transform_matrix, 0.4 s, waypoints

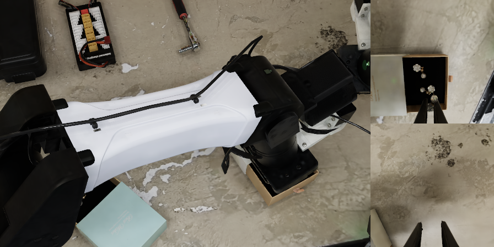R 267 -338 91, 45 -6 -89, -14 -99 0, 27. L 153 -190 65, 7 -26 -96, -95 -31 1, 11. Camera -120 4 725, 49 -10 -87, -20 -98 0
right matrix: 0.881 -0.144 0.450 0.267 -0.130 -0.990 -0.063 -0.338 0.455 -0.003 -0.891 0.091; gripper: 0.027
left matrix: 0.298 -0.952 0.071 0.153 -0.915 -0.306 -0.264 -0.190 0.273 0.014 -0.962 0.065; gripper: 0.011

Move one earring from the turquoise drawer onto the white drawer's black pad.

right matrix: 0.881 -0.143 0.450 0.267 -0.129 -0.990 -0.061 -0.338 0.454 -0.004 -0.891 0.092; gripper: 0.028
left matrix: 0.301 -0.949 0.096 0.154 -0.899 -0.316 -0.302 -0.203 0.317 0.005 -0.948 0.066; gripper: 0.009
